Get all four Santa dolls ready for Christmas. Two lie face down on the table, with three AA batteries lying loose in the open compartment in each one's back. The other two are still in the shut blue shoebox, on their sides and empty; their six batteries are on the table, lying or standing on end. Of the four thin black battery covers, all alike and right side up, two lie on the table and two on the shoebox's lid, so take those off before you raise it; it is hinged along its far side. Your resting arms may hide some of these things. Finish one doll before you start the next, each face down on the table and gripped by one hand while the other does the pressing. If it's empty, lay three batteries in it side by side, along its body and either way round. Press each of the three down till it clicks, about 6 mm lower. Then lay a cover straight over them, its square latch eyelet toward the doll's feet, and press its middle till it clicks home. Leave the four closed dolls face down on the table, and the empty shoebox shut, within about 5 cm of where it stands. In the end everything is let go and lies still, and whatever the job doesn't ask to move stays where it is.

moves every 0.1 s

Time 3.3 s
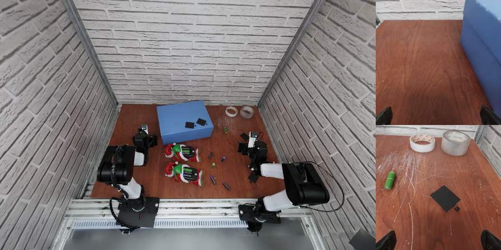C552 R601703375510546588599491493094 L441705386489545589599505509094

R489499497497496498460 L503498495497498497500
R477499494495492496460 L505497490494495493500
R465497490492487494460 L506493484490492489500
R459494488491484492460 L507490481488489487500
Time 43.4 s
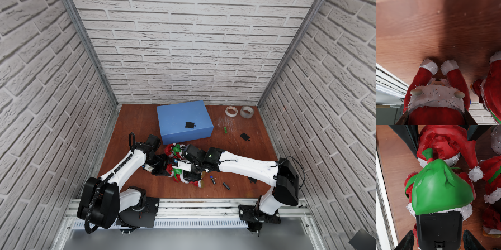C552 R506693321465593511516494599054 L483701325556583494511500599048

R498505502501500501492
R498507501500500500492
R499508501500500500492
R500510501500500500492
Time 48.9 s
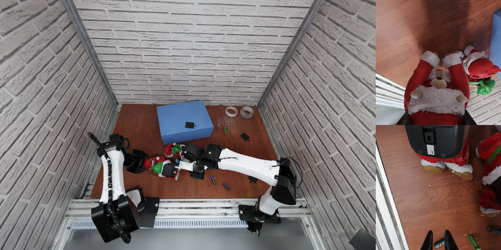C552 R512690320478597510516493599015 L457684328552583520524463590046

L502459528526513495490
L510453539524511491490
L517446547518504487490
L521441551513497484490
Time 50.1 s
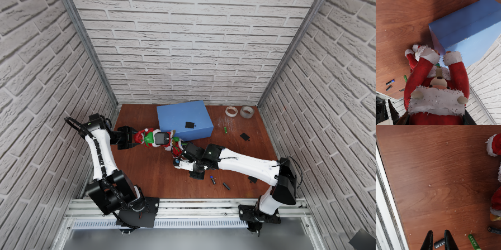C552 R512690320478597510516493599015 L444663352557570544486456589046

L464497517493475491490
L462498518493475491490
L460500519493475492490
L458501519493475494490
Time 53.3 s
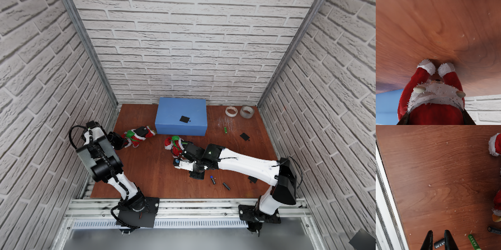C552 R512690320478597510516493599015 L413701369534583544418503558045

L498502505
L498502504
L498502503
L498501503
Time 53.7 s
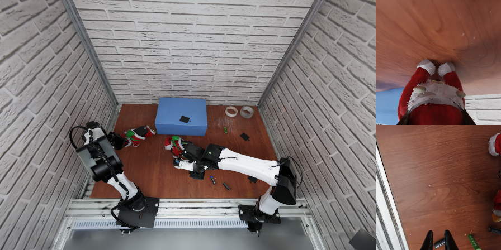C552 R512689320478597510516493599015 L413702370535582546418503557045

L498501502
L498501501
hold
hold
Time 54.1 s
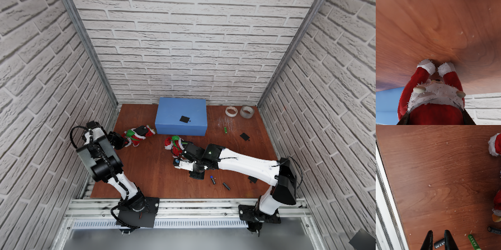C552 R512689320478597510516493599015 L413702371534582547418502557045

hold
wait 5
L499501499500500501538
L499501499500500501538
L500501497499500500525
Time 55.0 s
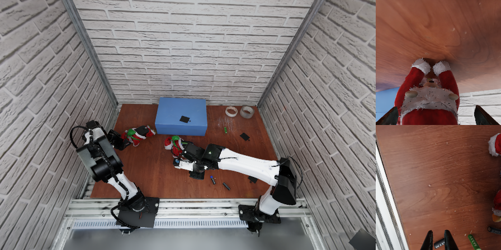C552 R512689320478597510516493599015 L412701372533581549418499557081

L503502493497500499500
L504502493496500498500
L504502493497500498500
L504502494497500498500
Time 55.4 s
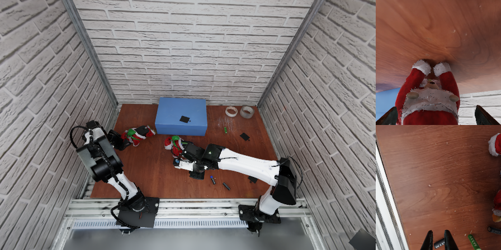C552 R512689320478597510516493599015 L412702372533581548418500557082

L497490489
L492479484
L496460486499504500500
L503442491501509502500
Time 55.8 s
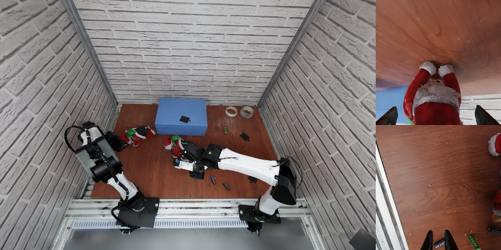C552 R512689320478597510516493599015 L410698368535583544418504557082

L524436495501517501511
L542439494499522499511
L554457492496524496506
L556470491494523495500
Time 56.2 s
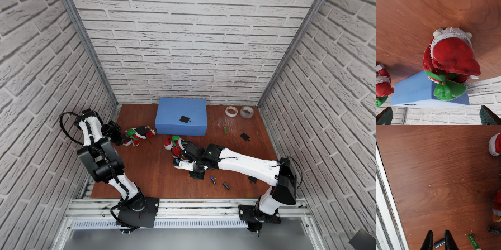C552 R512689320478597510516493599015 L420682369542583536432503573093

L546481490494518495500
L543489493495517495500
L543496496495517495500
L538500498496515495500
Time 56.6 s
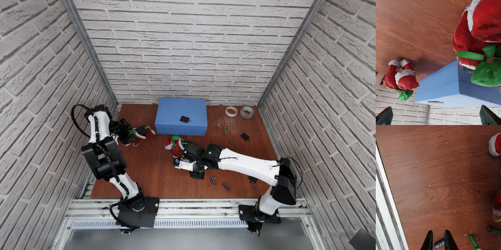C552 R512689320478597510516493599015 L434680367551583522448510585093

L539502500496516495500
L540502501496516495500
L537501502497515495500
L540503502497516494500
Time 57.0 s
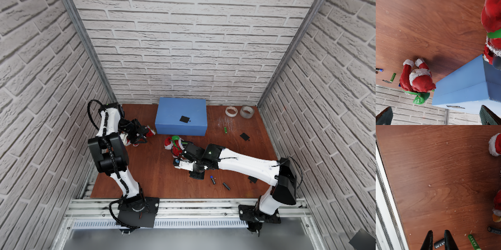C552 R512689320478597510516493599015 L446683368556583507464516592093

L540503502497516494500
L537502502497514494500
L540503502496515493500
L537503501496514493500
